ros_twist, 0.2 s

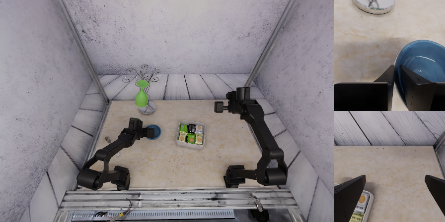R 350 -298 271, 75 1 -66, 1 -100 0, 86. L 308 207 75, 67 -25 -70, -15 -97 21, 6. Camera -216 62 878, 66 -1 -75, -1 -100 0

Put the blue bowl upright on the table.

right_twist: {linear: {x: 0.000, y: 0.000, z: 0.000}, angular: {x: 0.00, y: 0.00, z: 0.00}}
right_gripper: {position: 0.086}
left_twist: {linear: {x: -0.211, y: -0.165, z: 0.011}, angular: {x: -0.01, y: -0.01, z: -0.78}}
left_gripper: {position: 0.000}
